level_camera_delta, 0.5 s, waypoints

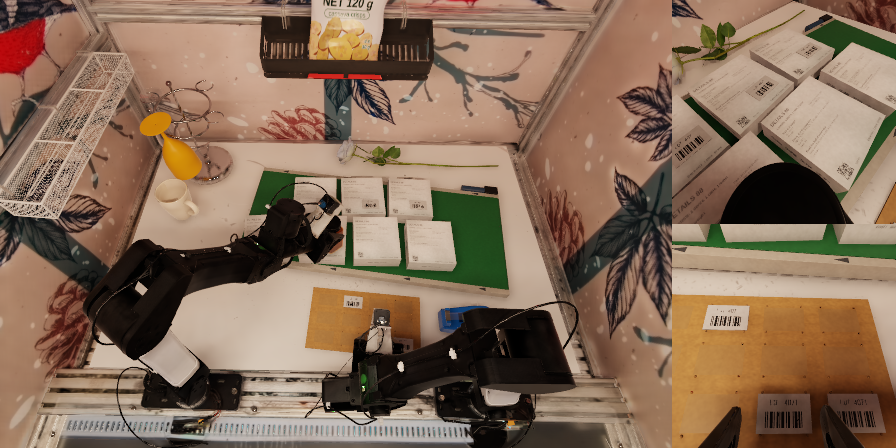R 100 844 239, 8 67 74, 100 -2 -9, 54. L 2 760 470, 67 52 54, 63 0 -78, 42. Camera 886, 1 84 54, 100 -1 0

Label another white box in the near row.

R503521499500500500499 L505471507507501494458
